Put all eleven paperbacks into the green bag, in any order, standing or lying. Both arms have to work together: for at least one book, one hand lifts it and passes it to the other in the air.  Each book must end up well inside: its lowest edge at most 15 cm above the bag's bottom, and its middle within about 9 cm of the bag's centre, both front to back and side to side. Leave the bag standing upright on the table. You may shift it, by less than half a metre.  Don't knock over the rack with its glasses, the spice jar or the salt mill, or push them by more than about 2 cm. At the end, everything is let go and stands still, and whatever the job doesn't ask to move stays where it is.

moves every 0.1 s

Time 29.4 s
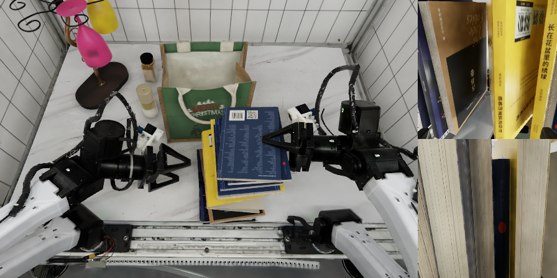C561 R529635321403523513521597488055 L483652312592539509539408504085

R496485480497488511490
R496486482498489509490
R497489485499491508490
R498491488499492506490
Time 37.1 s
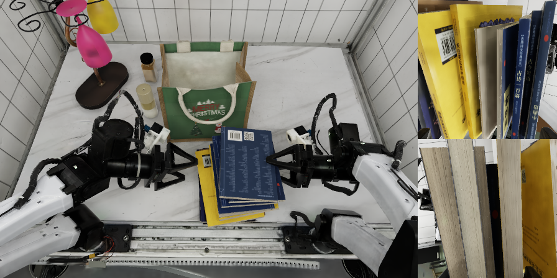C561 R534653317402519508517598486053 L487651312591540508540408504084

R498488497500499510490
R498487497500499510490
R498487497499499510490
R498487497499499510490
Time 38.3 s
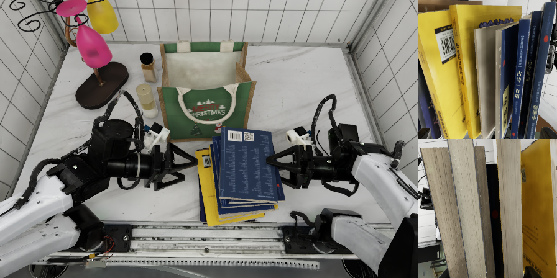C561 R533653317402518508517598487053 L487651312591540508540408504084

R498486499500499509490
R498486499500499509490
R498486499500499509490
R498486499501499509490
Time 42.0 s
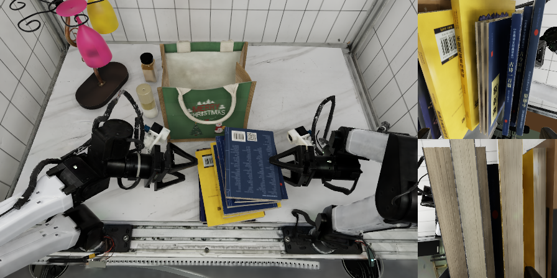C561 R536657320401513507512599492053 L487651312591540508540408504084

R502510496502500500490
R501507496501500500490
R501509496501500497506
R501510496500500495500
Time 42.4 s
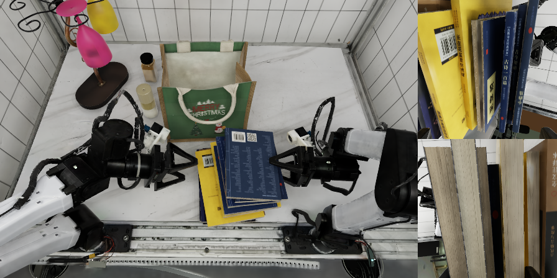C561 R536659320401513508512599492053 L487651312591540508540408504084

R500513496500499493500
R500514496498499493500
R499516494498498491514
R499518493499498490511
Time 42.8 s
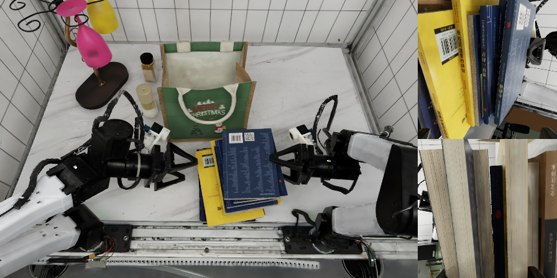C561 R537659322402514510514599494061 L487651312591540508540408504084

R498519490499497488523
R498520490498497487515
R498521490497497488509
R499523490496497488500
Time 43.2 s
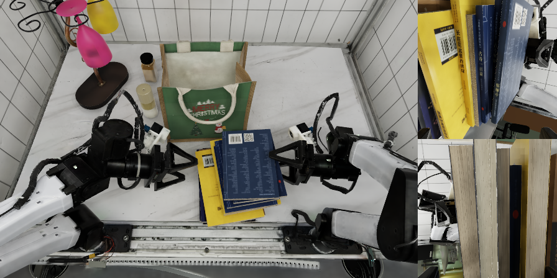C561 R536657322402515511514599497080 L487651312591540508540408504084

R500525490496497488500
R501525490496497488500
R501525490497497488500
R501524491498497488500
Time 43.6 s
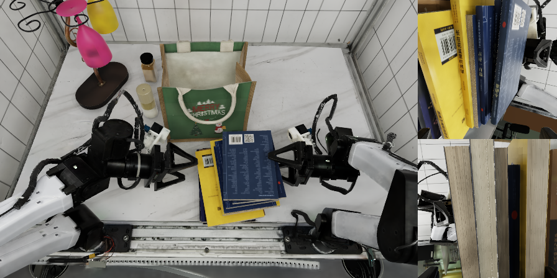C561 R535658321402515510515599495080 L487651312591540508540408504084

R501522492498497488500
R502518495498498489500
R503514497499499491500
R503511498499499493500
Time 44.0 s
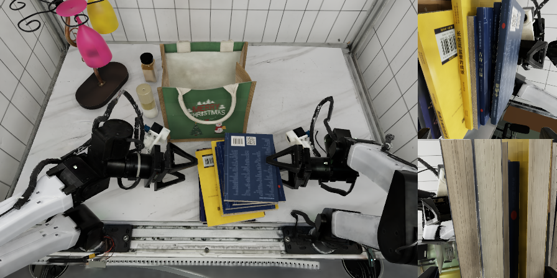C561 R535661320402520508519598494080 L487651312591540508540408504084

R502510498499499494500
R502509498499499494500
R502508499500500495500
R502506500500500496500
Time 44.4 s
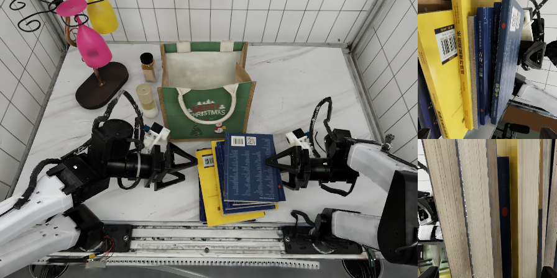C561 R536663319403524507523597493080 L487651312591540508540408504084

R501504500
R501502500
hold
hold
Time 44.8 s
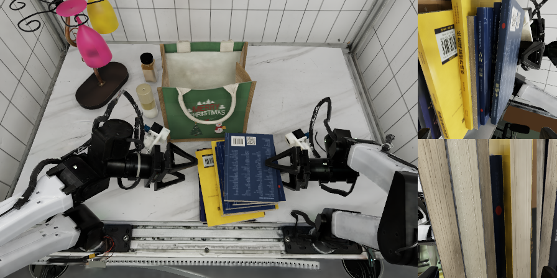C561 R536663319404526507525597493080 L487651312591540508540408504084

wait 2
R497499505499502501500
R493498510498503501500
R490496510499503501500
R489494510
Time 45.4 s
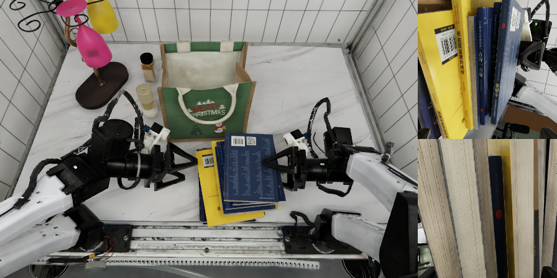C561 R534663319404526508525596492080 L487651312591540508540408504084

R489494507
R488496503500501501500
R491498501
R495498501502500500500
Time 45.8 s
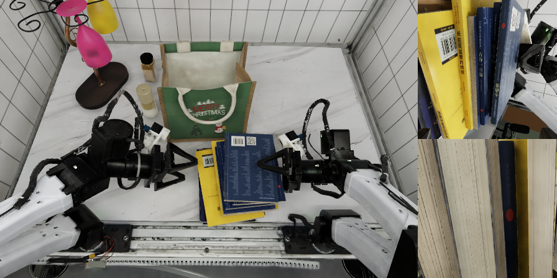C561 R531663318404525508524597491080 L487651312591540508540408504084

R498494504502500501500
R497490503502499503500
R497486503503498504500
R496482503504498506500
